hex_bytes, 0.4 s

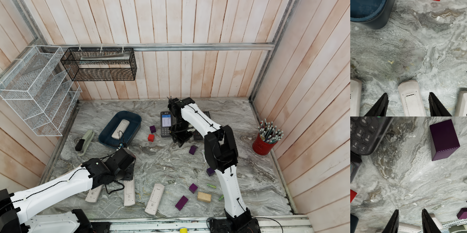R 7 803 499, -15 98 -14, 69 0 -73, 32. L -226 794 357, 4 87 48, 100 -1 -7, 56. Camera 891, -1 77 64, 100 1 0

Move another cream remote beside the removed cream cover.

800800800800800800A7E5EE8B17328787E4747694
